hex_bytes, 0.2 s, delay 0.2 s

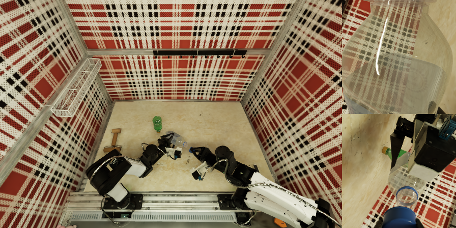R 122 691 315, -69 40 60, -48 -87 2, 31. L 15 732 414, 66 6 75, 20 95 -25, 58. Camera 883, 0 77 63, 100 0 0

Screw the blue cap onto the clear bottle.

7F98007FE800800800FFF80A7FB7FE800800800D08
